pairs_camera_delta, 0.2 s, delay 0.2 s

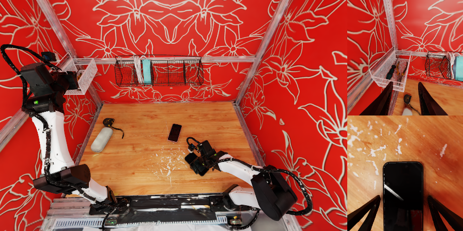R 141 285 870, -28 36 89, 74 -51 44, 93. L -465 -182 630, -22 -62 75, 97 -13 18, 49. Camera 866, 0 -65 -76

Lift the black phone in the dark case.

R: position x=+0 y=+0 z=+1 rotation rx=+0.2 ry=-0.1 rz=+0.0 grip=-42 | L: position x=+62 y=+40 z=-2 rotation rx=-3.0 ry=+12.6 rz=+0.9 grip=+1
